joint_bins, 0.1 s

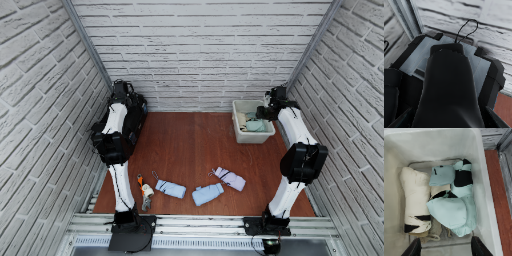R joints -5 112 109 -50 0 0, 514 -357 219, 58 -6 -81, -11 -99 0, 53. L joints 10 135 133 -35 -10 -8, 631 443 216, 73 31 -61, 39 -92 0, 72. Camera -94 29 861, 62 1 -78, 1 -100 -1

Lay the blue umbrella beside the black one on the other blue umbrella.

128 128 128 128 128 128 147 128 124 126 132 128 128 195
